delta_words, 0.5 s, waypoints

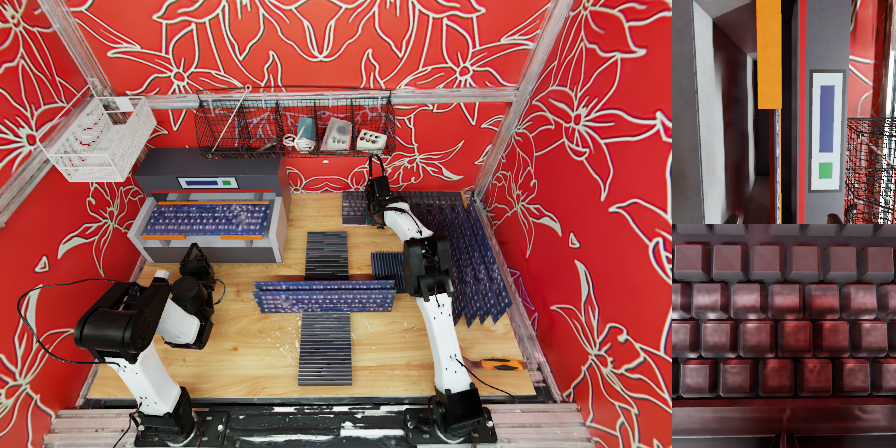R 139 854 746, 5 82 57, 100 -4 -3, 0. L -397 732 522, -31 -2 95, 1 -100 -2, 37. Camera 873, -1 76 64, 100 2 0

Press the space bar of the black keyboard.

R left 2 up 43 near 23 tipaway 2 L down 3 tipnear 1 close 1
